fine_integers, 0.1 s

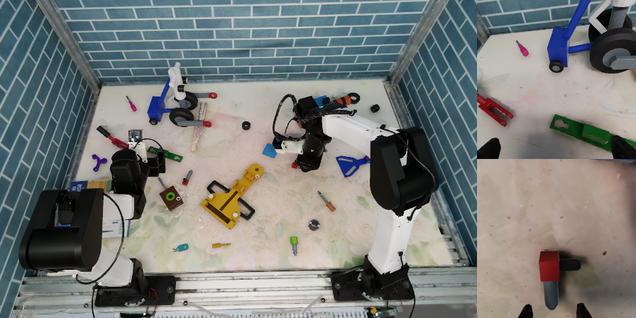R 353 -181 31, 3 0 -100, 93 -36 2, 35. L 387 318 80, 91 7 -40, 3 -99 -11, 92. Camera -100 31 833, 51 0 -86, -2 -100 -1
35281,-18066,3070,25833,17658,388,3497,38745,31766,7975,-25408,481,-16581,9160

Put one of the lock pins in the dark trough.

35032,-18099,1374,25945,17731,-16,3436,38746,31768,7971,-25409,482,-16579,9160
